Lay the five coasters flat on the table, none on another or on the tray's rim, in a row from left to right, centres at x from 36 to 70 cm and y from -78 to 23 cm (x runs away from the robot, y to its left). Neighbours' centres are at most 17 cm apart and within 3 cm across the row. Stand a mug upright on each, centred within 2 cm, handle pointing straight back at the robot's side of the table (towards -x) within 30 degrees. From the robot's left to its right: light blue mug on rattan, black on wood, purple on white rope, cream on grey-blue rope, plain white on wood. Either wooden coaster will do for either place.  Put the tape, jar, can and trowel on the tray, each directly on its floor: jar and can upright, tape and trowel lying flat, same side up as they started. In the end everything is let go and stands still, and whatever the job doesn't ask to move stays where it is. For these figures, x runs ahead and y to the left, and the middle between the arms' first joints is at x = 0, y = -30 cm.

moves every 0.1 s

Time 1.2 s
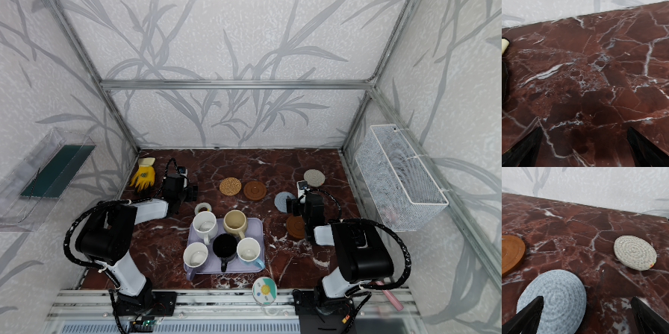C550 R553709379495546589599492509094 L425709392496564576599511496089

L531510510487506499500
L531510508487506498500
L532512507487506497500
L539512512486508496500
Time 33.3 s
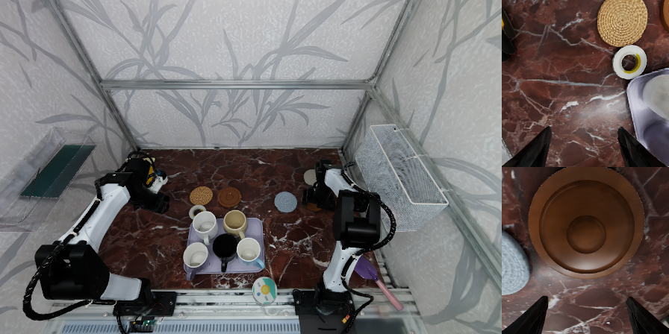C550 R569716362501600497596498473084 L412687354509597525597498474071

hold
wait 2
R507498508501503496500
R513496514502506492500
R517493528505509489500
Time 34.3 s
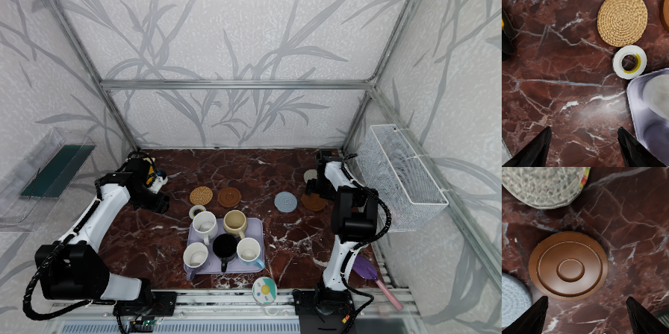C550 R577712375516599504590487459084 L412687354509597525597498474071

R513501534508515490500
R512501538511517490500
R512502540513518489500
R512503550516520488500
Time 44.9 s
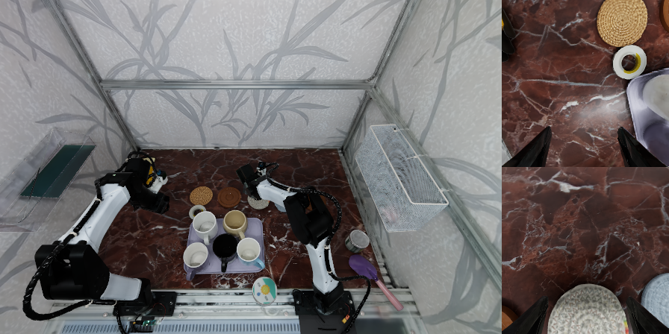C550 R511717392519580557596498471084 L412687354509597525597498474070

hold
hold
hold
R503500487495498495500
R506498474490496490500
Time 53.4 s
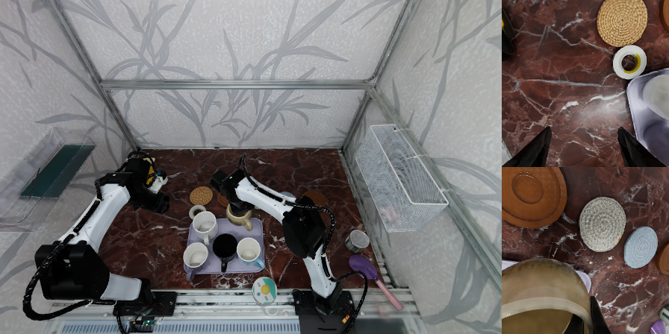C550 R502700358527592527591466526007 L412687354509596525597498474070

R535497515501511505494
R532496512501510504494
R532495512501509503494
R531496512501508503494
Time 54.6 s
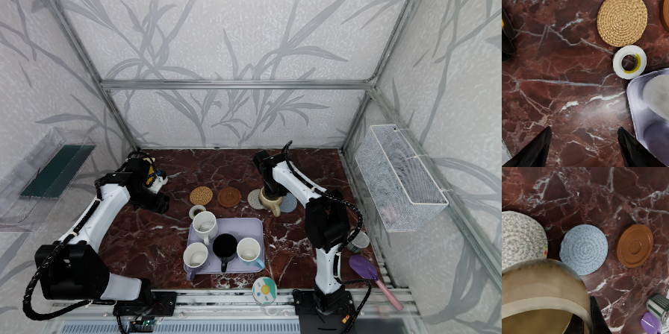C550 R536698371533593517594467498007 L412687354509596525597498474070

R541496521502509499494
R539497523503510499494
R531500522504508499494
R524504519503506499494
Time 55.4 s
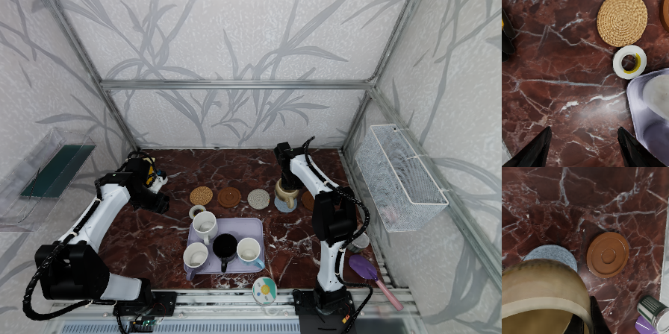C550 R552698378536592515593467483007 L412687354509596525597498474070

R504520503498501499494
R505522501497502499494
R506523500497502499494
R505523500497502499494
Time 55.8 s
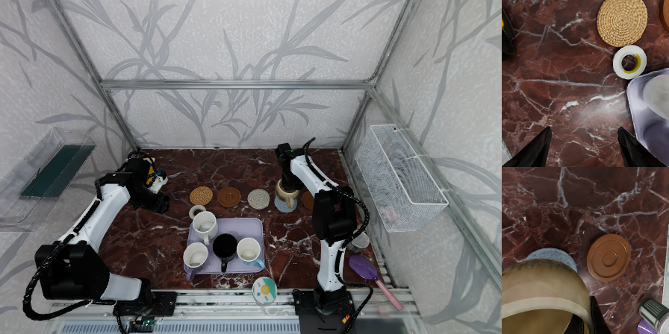C550 R552700378536592515593467482007 L412687354509596525597498474070

R504521499497501499494
R503518500497501499494
R502516500
R502515500
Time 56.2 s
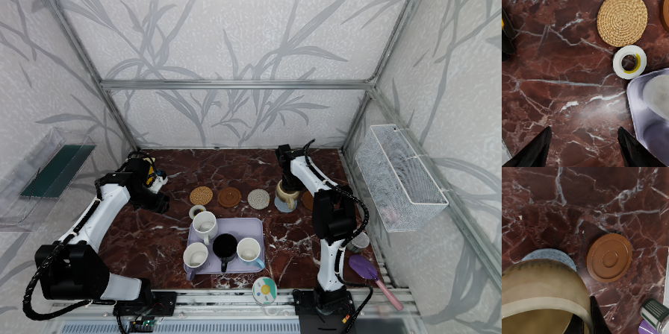C550 R553702378536592514593467482007 L412687354509596525597498474070

R502514500
R502513500
R502511499
R501508498
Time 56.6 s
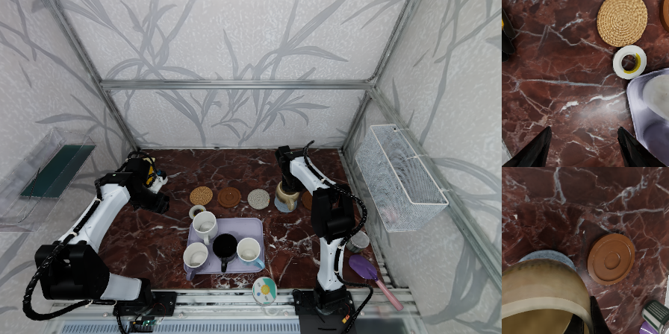C550 R553704379536592513592466482007 L412687354509596525597498474070

R501504498
hold
hold
hold
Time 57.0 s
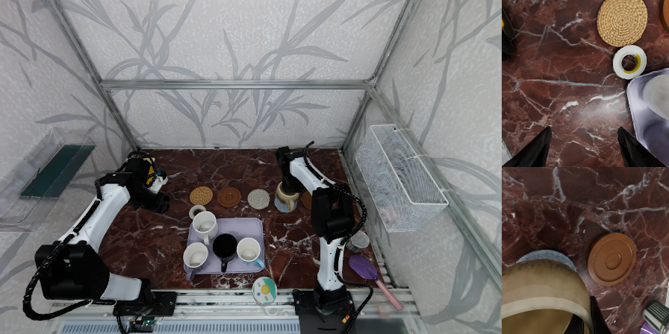C550 R553705378537592512592466482007 L412687354509596525597498474070

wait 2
R499500502501500500494
R499501505503500501494
R499503505
R499505504
R500504501500500500494
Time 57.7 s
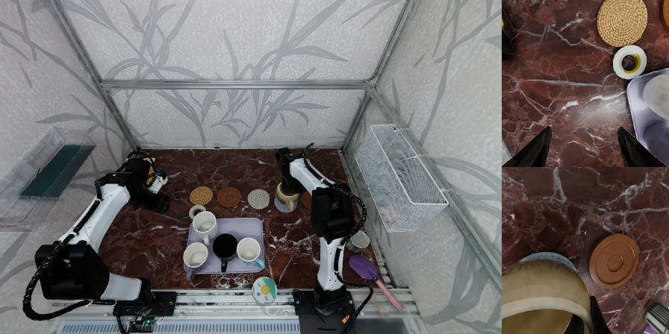C550 R553707379536592513592466482007 L412687354509596525597498474070

R500504498
R500503498499500499494
R500503498499500500532
R500500500500500500532
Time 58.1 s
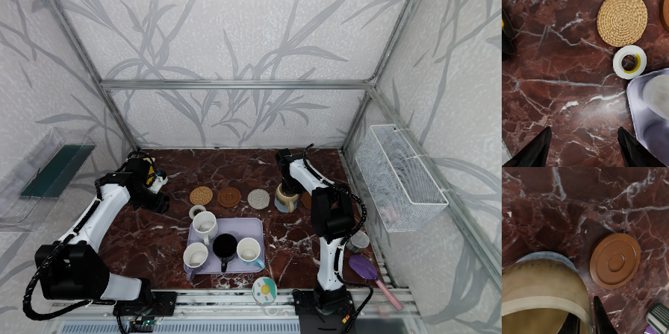C550 R553708378536592512592466482026 L412687354509596525597498474070

R500500500500500500523
hold
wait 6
R500491490496500498500 L494500508504497501500
R499482481492500497500 L488501515508494501500
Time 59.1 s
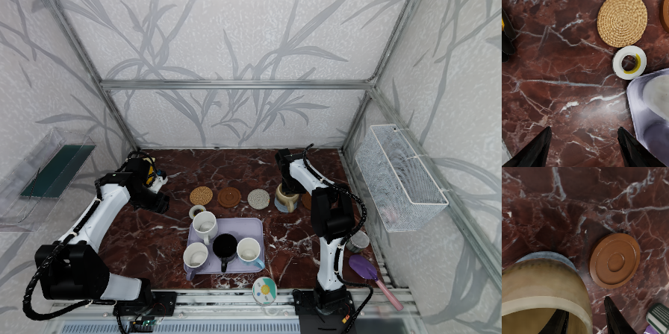C550 R554707378537592511592465482038 L411687354509596526597498475070

R491470480493500499500 L481504519511490500500
R484461483495500502500 L475507519512486499500
R483468485496500502500 L479504515510488499500
R474474483497497505500 L480503514510487499500
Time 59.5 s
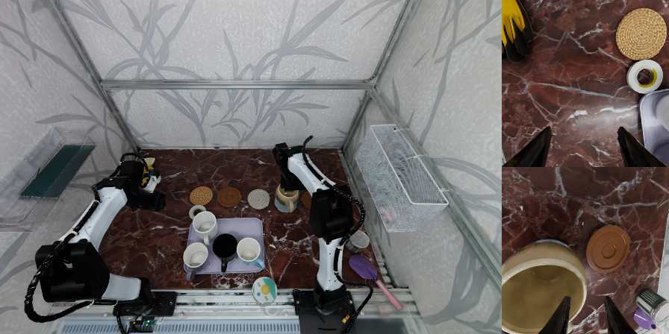C550 R551698376537592509592465483038 L405690358506594533599499485070

R466480481497495508500 L479504514510487499500
R460480481498494510500 L477507511510485498500
R453480483500493512500 L483504509508489499500
R451481482501493512500 L491499508506493499500
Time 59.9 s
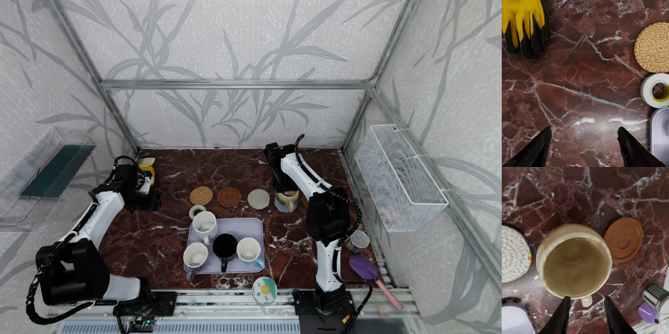C550 R540695372531595509595470490038 L400693359503592539600498497070

R451485481501493512500 L496495508505497500500
R450489480501493511500 L497495506504498500500
R450491481501494510500 L497496504504498500500
R451492482501495510500 L497496504503498500500
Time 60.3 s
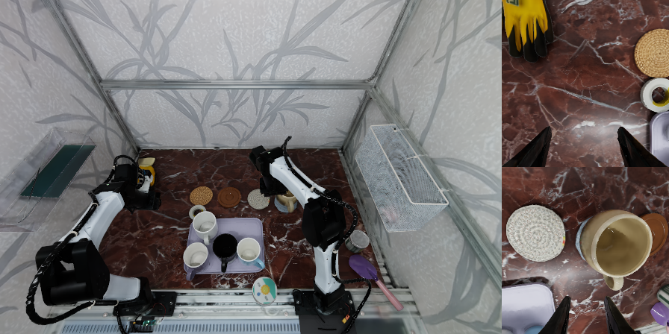C550 R526694367524596511597476497038 L400692361503591541600498498070

R451493481500495509500 L498497503503499500500
R451494480499496508500 L499499501
R454497479499496507500
R454501477497497505500
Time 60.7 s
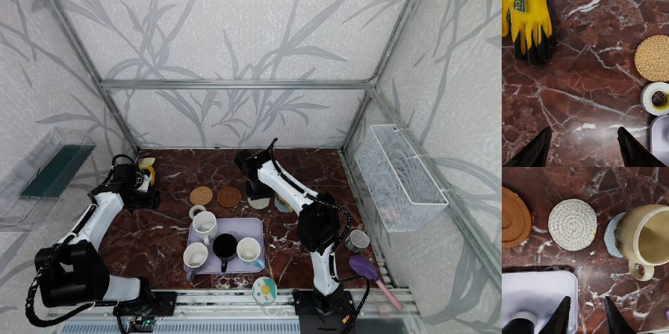C550 R512692362517597515598482502038 L399692361502590543600498499070

R455506477496497503500
R455507479497498503500
R455507478497498503500
R456506477497499503500
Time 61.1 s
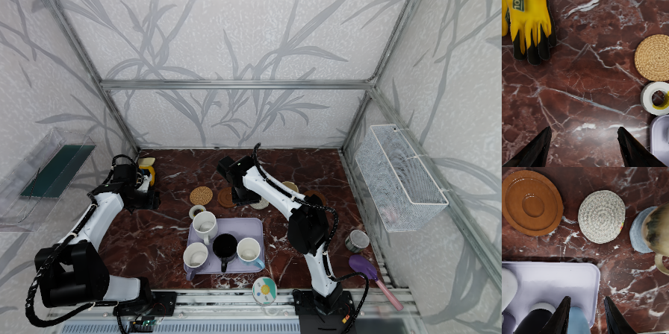C550 R498692357514598516599485506038 L399692361502590543600498499070

R455505478497499503500
R455506477497498503500
R456507476497497503500
R459508476497497503500
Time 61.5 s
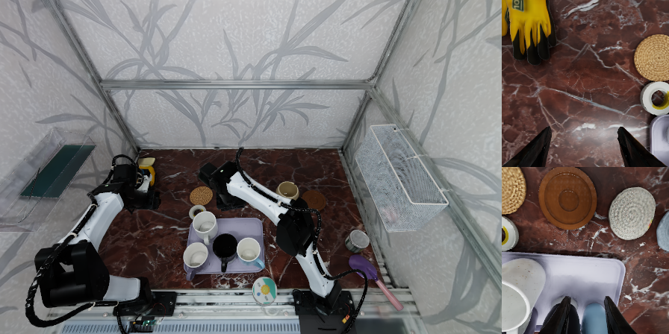C550 R485693353511598517599487509038 L399692361502590543600498499070

R471507481497498503500
R475506485497499503500
R477505488498499502500
R475505489499498503500
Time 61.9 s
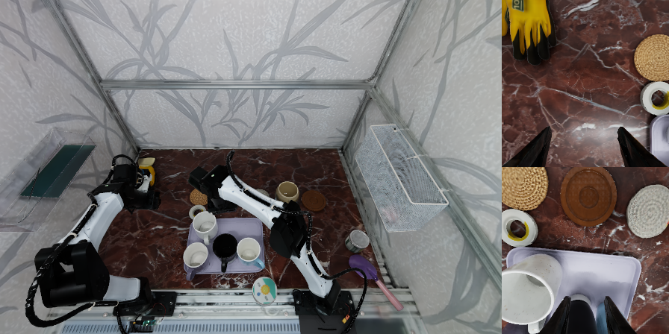C550 R476693350507598518599491510038 L399692361502590543600498499070

R477507487499497502500
R481507488498497501500
R482506491
R484506493499499501500
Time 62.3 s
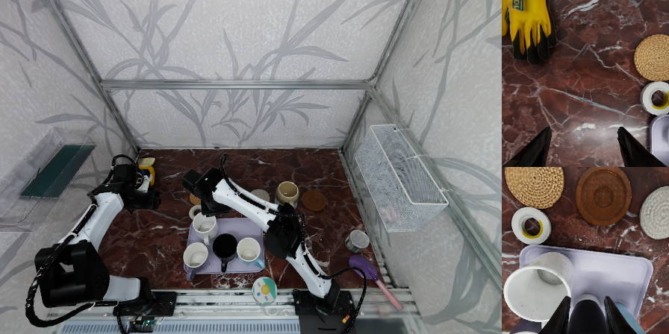C550 R471693348505598520599493512038 L399692361502590543600498499070

R487506491498498501500
R488506490
R486506491
R488506492
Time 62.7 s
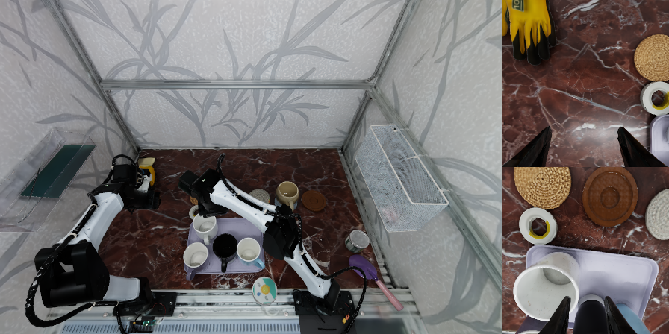C550 R469693348504598520599494513038 L399692361502590543600498499070

R492507492
R496507492
R496506493
R495506493
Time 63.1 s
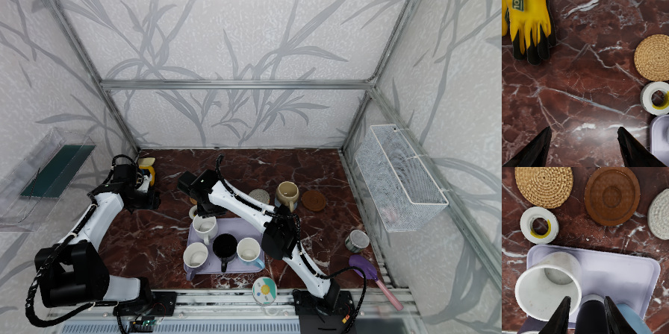C550 R468694347504598520599493513038 L399692361502590543600498499070

R495506493
R496505493
R497504495
R498502497
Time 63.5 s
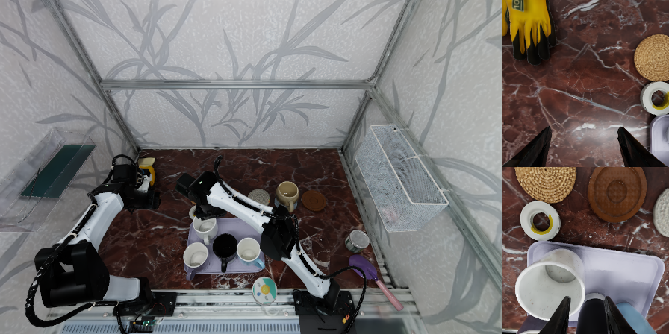C550 R467695346504598518599493514038 L399692361502590543600498499070

hold
hold
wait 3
R493506503503500504500
R485513505505500507500
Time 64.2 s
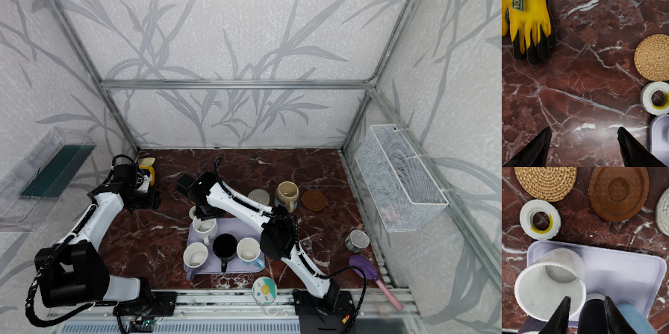C550 R467698345504598517599493514038 L399692361502590543600498499070

R487526503505500506500
R490526502505500506500
R498515500503500504500
R503502500503500503500
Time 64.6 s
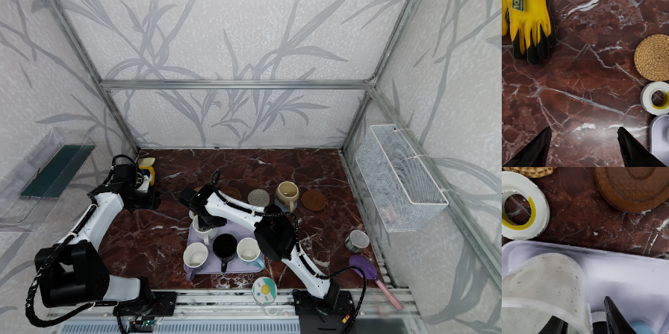C550 R467711343507598516598490515038 L399692361502590543600498499070

R502490502503500504500
R501485502503500504500
R501484502503500504491
R502485502503500503491
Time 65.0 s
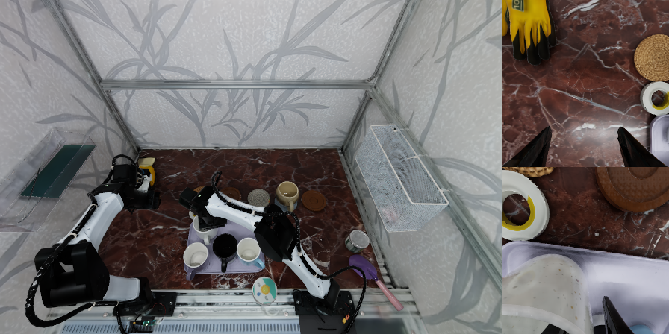C550 R467712343506598516599491515034 L399692361502590543600498499070

R502485502503500503482
R503485501502500502482
R503486501502500502484
R503491501501500501489
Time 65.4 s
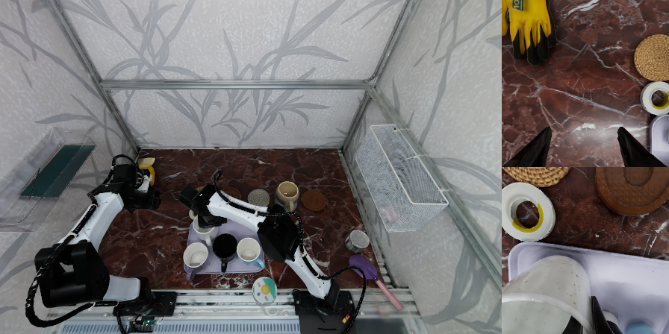C550 R466709344503598518599494514009 L399692361502590543600498499070

R503497501501500500492
R501498502501500500493
R501498502501500500495
R501498502501500500495
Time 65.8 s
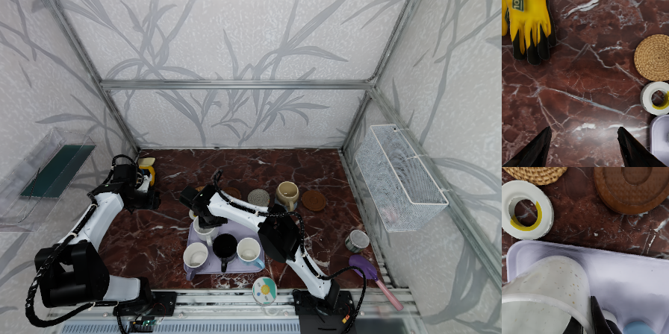C550 R467709344504598518599494514008 L399692361502590543600498499070

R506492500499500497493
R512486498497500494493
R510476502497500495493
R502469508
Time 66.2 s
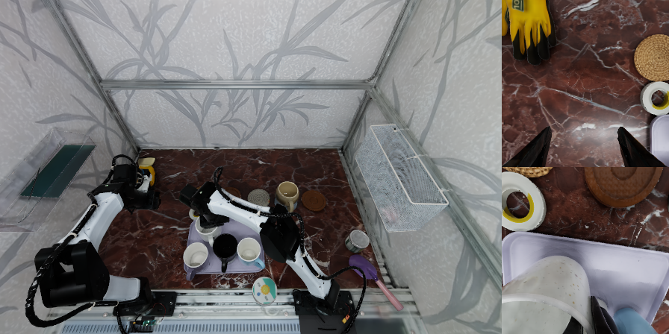C550 R470705342508598515598489515008 L399692361502590543600498499070

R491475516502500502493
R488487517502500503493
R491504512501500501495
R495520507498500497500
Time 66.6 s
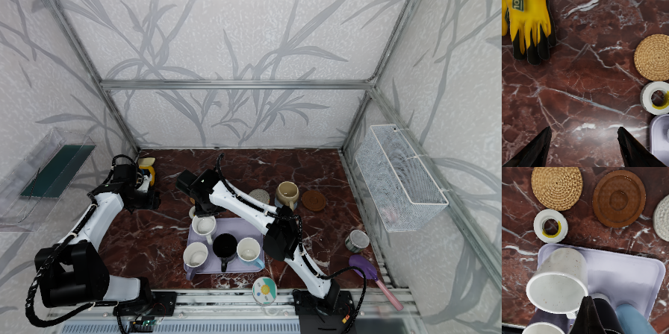C550 R466691347499598521599498514000 L399692361502590543600498499070

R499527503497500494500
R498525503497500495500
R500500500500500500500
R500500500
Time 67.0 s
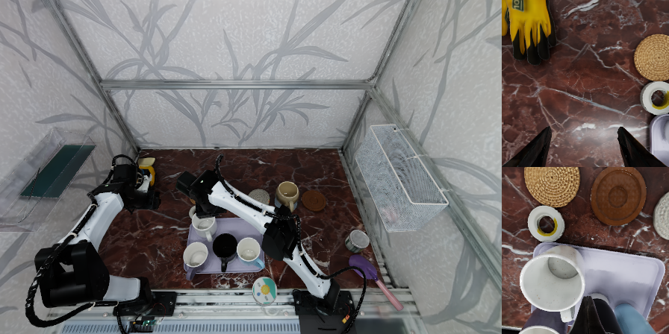C550 R466693347501598520599496514000 L399692361502590543600498499070

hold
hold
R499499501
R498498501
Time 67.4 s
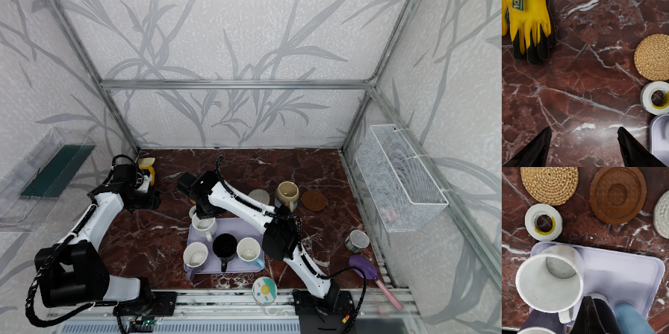C550 R467694346502598520599495514000 L399692361502590543600498499070

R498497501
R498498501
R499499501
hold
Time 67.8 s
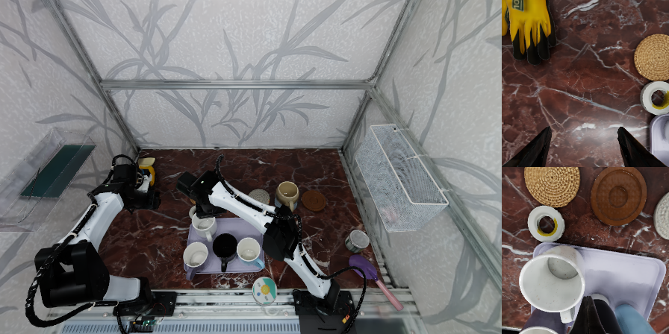C550 R466693347500598520599497514000 L399692361502590543600498499070

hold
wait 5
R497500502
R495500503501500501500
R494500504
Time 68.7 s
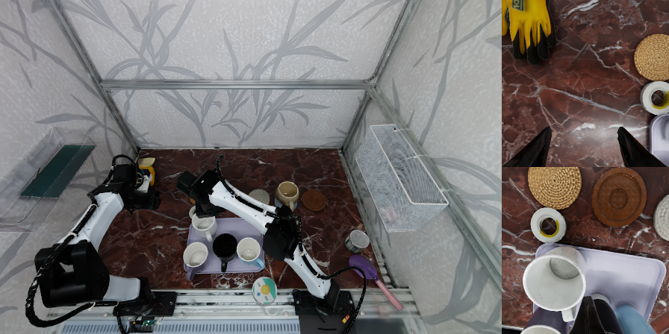C550 R466692347500598521599497514000 L399692361502590543600498499070

R494504503501500501538
R493506504501500501538
R495509502501499500524
R497511500
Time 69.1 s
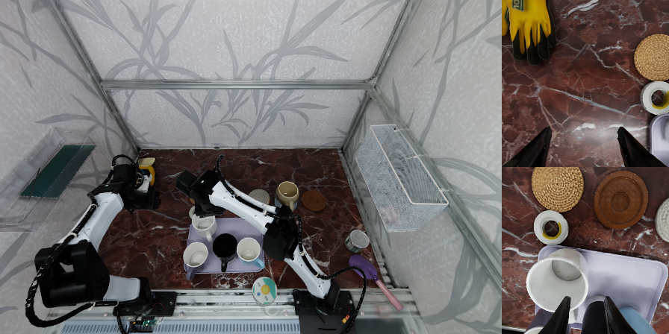C550 R465693347499598522599498514038 L399692361502590543600498499070

R498511499
R498505499
R497499501
R498499501
